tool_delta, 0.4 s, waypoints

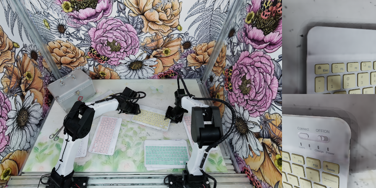R 171 836 497, -32 94 9, 87 33 -38, 39. L -32 852 568, 45 85 25, 87 -37 -33, 41. Camera 877, 0 76 65, 100 0 0

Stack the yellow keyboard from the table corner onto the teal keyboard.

R493469456510502492501 L516531469493505499499
